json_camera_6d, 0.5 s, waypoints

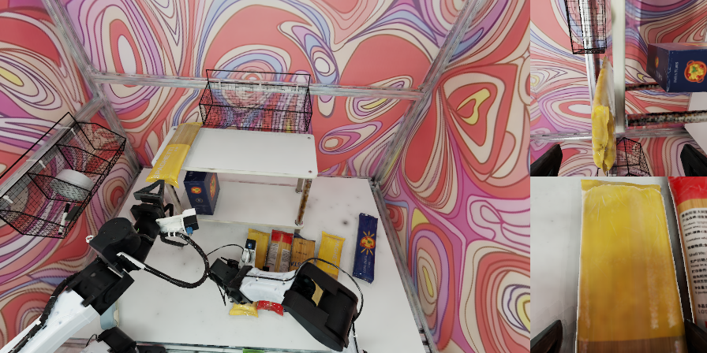R -53 318 846, 11 3 99, 98 17 -12, 94. L -269 53 646, 11 -70 71, -5 71 71, 93. Camera 861, 2 -68 -74
{"right": {"position": [-0.053, 0.318, 0.846], "rotation": [0.173, -0.985, 0.012, 0.978, 0.170, -0.118], "gripper": 0.094}, "left": {"position": [-0.269, 0.053, 0.646], "rotation": [0.993, 0.116, -0.039, -0.054, 0.705, 0.707], "gripper": 0.093}}

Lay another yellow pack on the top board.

{"right": {"position": [-0.069, 0.321, 0.847], "rotation": [0.167, -0.985, 0.045, 0.985, 0.164, -0.058], "gripper": 0.094}, "left": {"position": [-0.278, 0.063, 0.629], "rotation": [0.996, 0.081, -0.033, -0.031, 0.682, 0.731], "gripper": 0.094}}
